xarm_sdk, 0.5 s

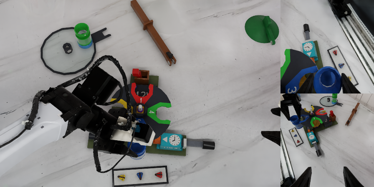R 198 -281 222, 41 67 -62, 85 -52 0, 54. L 180 17 125, -24 -67 -70, -94 35 -1, 44. Camera -10 16 853, 41 -1 -91, -1 -100 1
right.set_servo_cartesian([197.9, -280.6, 222.5, -179.9, -52.0, 58.5])
right.set_gripper_position(496)
left.set_servo_cartesian([179.6, 16.8, 125.0, -179.1, -45.3, -110.9])
left.set_gripper_position(406)

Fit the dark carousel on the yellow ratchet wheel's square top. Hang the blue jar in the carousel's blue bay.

right.set_servo_cartesian([197.9, -280.6, 222.5, -180.1, -52.0, 58.6])
right.set_gripper_position(502)
left.set_servo_cartesian([181.8, 16.8, 126.6, -179.1, -45.4, -111.2])
left.set_gripper_position(0)
